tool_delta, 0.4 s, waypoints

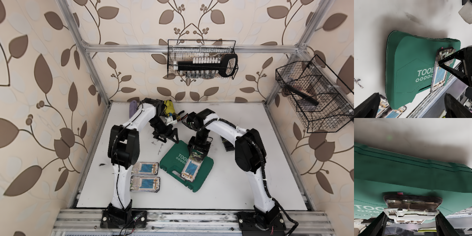R 97 818 417, -15 92 -35, 91 0 -40, 63. L -38 774 481, 49 83 -26, 74 -55 -38, 85. Camera 899, 0 77 63, 100 1 0

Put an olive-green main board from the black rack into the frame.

R502502500500500500495 L500500500500500500499
